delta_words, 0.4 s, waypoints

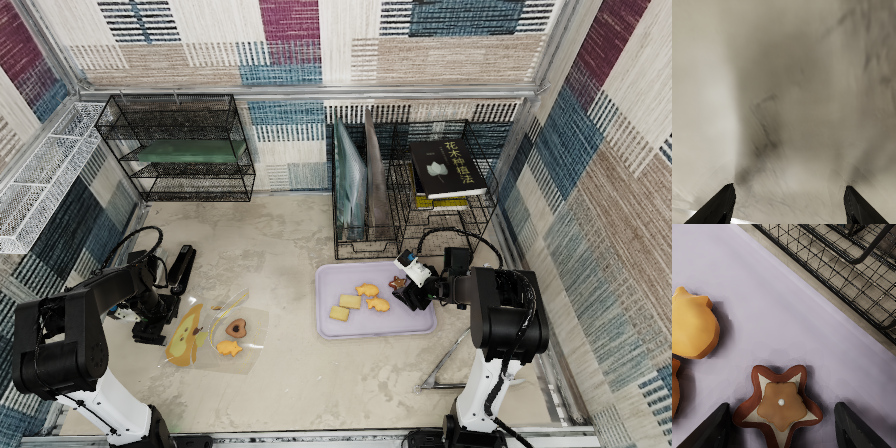R 168 893 512, -58 67 46, 63 1 77, 67. L -443 888 391, -3 100 0, 11 1 99, 70. Camera 909, -1 77 63, 100 2 0

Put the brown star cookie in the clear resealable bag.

R left 4 down 5 away 3 tipleft 1 close 40 L right 0 tipaway 0 open 1
